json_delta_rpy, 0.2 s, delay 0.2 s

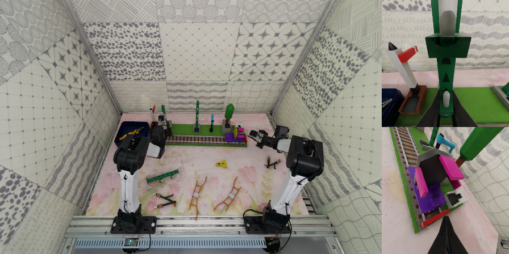R 468 -324 72, 65 60 -46, 75 -42 51, 0. L 543 205 117, 99 -4 -14, -4 -100 0, 16. Camera -135 44 878, 64 0 -76, 0 -100 0

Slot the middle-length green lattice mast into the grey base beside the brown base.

{"left": {"position": {"x": 6.3, "y": -1.4, "z": -1.2}, "grip": 0.00}}
